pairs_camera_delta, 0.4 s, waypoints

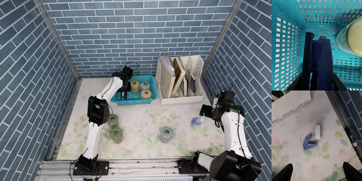R 452 151 781, 19 28 94, 91 31 -27, 90. L -94 -5 999, -7 28 96, 99 -7 9, 45. Camera 883, -2 -63 -78

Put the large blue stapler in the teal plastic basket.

R: position x=+0 y=+0 z=+0 | L: position x=-1 y=+4 z=+38 rotation rx=+5.3 ry=+1.6 rz=-0.6 grip=-17
